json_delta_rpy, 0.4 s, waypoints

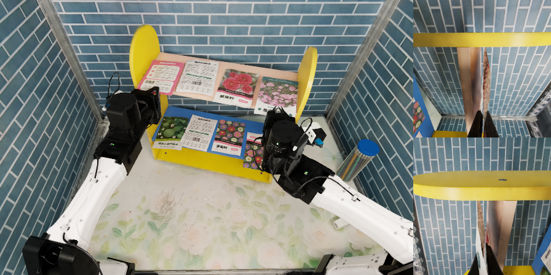R 356 -145 425, 97 -23 -1, -1 -1 -100, 4. L 443 204 422, 97 -22 -3, 3 0 100, 4. Camera -123 61 882, 64 -1 -77, -1 -100 1

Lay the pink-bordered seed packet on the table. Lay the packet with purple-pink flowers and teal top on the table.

{"right": {"position": {"x": -11.9, "y": 8.1, "z": 30.0}, "rotation": {"roll": -0.3, "pitch": -1.2, "yaw": 1.3}, "grip": 0.00}, "left": {"position": {"x": -11.9, "y": 6.1, "z": 34.0}, "rotation": {"roll": 0.0, "pitch": -2.1, "yaw": 0.5}, "grip": 0.00}}
